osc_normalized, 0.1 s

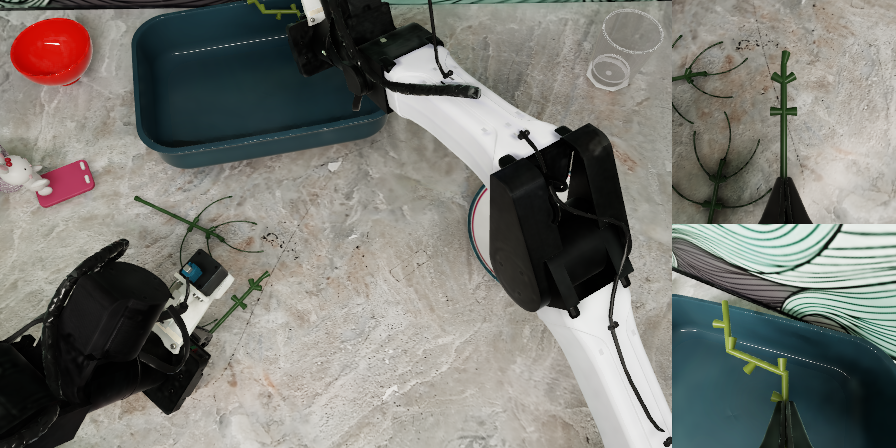R 605 46 113, 74 40 -54, 49 -87 1, 4. L 190 152 74, 44 -35 -83, -63 -78 0, 4. Camera 6 -7 716, 45 2 -89, 1 -100 -1

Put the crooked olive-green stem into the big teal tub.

[-0.008, -0.007, -0.099, -0.015, 0.039, -0.005, 1.00, -0.030, -0.038, -0.006, 0.000, -0.001, -0.114, 1.00]
